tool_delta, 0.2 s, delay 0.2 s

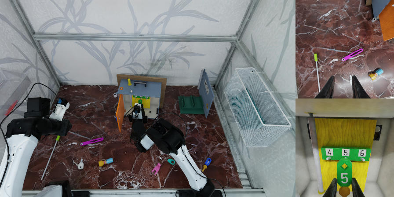R -30 775 606, 10 -13 99, 99 -3 -10, 21. L -353 664 401, 9 84 53, 98 1 -18, 29. Camera 902, 1 76 65, 100 -2 0

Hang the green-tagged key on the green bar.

R503500506500502502479 L500500500500500500499
